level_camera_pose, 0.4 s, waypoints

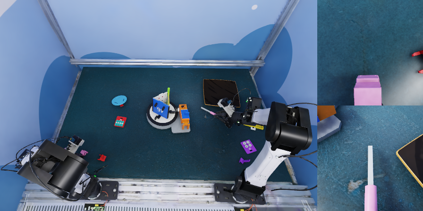R 310 810 495, -66 57 49, 60 1 80, 11. L -366 809 268, 31 82 47, 85 -2 -52, 9. Camera 847, 0 82 57, 100 0 0
R578702374434557549560501580011 L409702317531582547585498448009

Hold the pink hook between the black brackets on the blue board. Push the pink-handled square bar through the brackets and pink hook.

R577701374433555550560500580000 L409702318532581550585498448000
